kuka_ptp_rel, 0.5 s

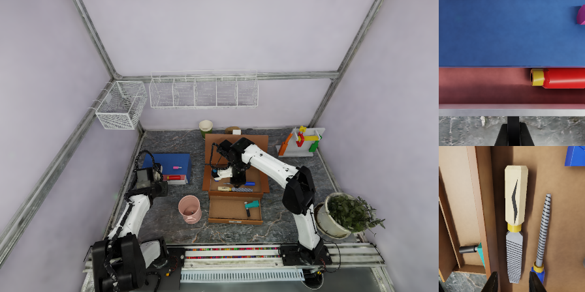R joints 43 121 112 -85 -4 -44, 277 -28 125, -10 1 -100, 99 -6 -10, 28. L joints 11 66 35 -25 5 9, 289 337 85, 56 0 -83, -1 -100 0, 9. Camera -115 52 888, 63 0 -77, -1 -100 -1

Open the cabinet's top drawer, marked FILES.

R: GRIP(26.6)
L: PTP_REL {A1 2.31, A2 -9.51, A3 -3.65, A4 -6.14, A5 1.31, A6 1.82}
L: GRIP(2.6)
